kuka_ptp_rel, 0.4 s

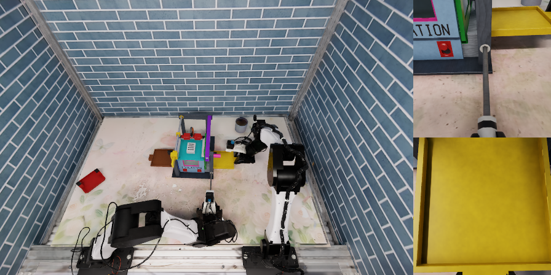R joints 0 122 90 -58 -34 -88, 404 -218 52, 2 57 -82, 100 -5 -1, 29. L joints -82 127 66 4 -70 -55, 217 -88 34, 95 -5 -29, -6 -100 -1, 14. Camera -120 -86 875, 63 1 -78, 0 -100 -2

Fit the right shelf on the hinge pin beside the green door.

R: PTP_REL {A1 -0.10, A2 0.07, A3 0.20, A4 -0.22, A5 -0.61, A6 -0.42}
R: GRIP(0.0)
L: PTP_REL {A1 2.95, A2 0.19, A3 -0.22, A4 5.67, A5 2.17, A6 5.69}
L: GRIP(11.1)
